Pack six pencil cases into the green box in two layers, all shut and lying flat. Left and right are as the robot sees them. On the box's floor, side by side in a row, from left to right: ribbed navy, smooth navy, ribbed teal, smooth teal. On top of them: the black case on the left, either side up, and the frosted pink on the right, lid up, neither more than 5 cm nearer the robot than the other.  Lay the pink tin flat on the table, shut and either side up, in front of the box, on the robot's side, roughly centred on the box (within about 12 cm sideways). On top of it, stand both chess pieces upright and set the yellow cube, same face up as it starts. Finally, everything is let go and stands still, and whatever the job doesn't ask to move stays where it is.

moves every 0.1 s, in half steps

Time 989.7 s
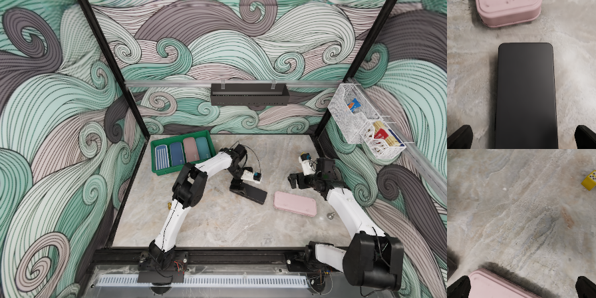C549 R594688366487576564598502518094 L534708363557579477457505410093

L503498490
L501498496
hold
hold
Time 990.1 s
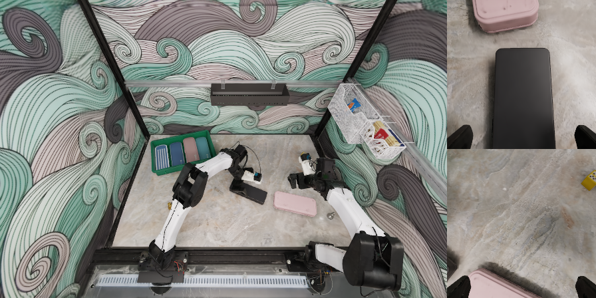C549 R594688366487576564598502518094 L535708362558577475456504410093

hold
L502510504
L504522508
L504532508
L502534507
L504528508
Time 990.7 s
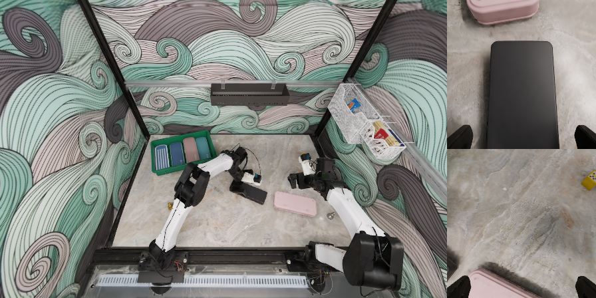C549 R594688366487576564598502518094 L534712362557578474456502410093

L503518505
L501518506
L499518504
L498522503
